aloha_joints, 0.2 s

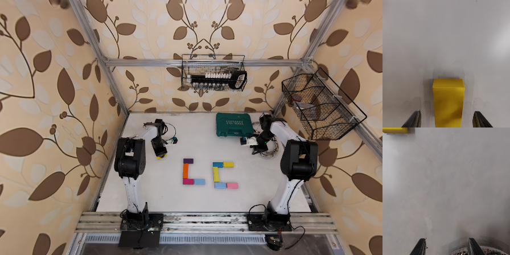R joints -4 113 88 -66 -11 -94, 369 -299 72, 0 20 -98, 100 -1 0, 40. L joints -7 115 82 -57 0 57, 370 260 35, 1 0 -100, -90 -44 -1, 52. Camera -127 59 889, 63 1 -77, 1 -100 -1
[-0.129, 2.012, 1.440, -0.991, -0.001, 0.995, 0.56, -0.076, 1.971, 1.540, -1.154, -0.200, -1.639, 0.43]

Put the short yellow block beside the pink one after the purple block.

[-0.127, 2.036, 1.410, -0.949, -0.001, 0.997, 0.56, -0.076, 1.971, 1.540, -1.154, -0.200, -1.639, 0.43]
